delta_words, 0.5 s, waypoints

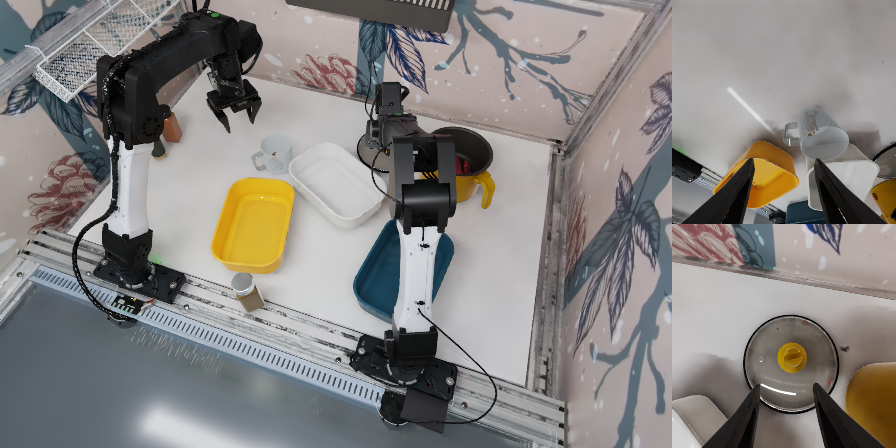R 129 751 777, 8 75 65, 99 0 -12, 55. L -236 690 767, -1 100 -2, 84 2 55, 60. Camera 842, 0 83 56, 100 0 0

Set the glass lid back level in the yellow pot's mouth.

R right 2 down 10 away 3 tipnear 1 cw 1 open 1 L up 2 near 1 tipaway 0 open 1
